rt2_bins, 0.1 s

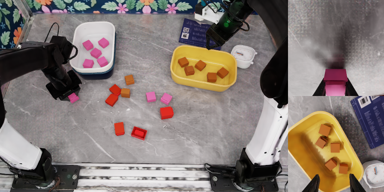R 421 -236 160, 14 17 -97, 72 -69 -1, 49. L 278 271 29, 1 -1 -100, 63 -77 2, 31. Camera -90 -6 701, 48 1 -88, 1 -100 -1

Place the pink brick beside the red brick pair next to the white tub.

0 128 128 128 128 128 128 120 127 128 128 128 129 128 255
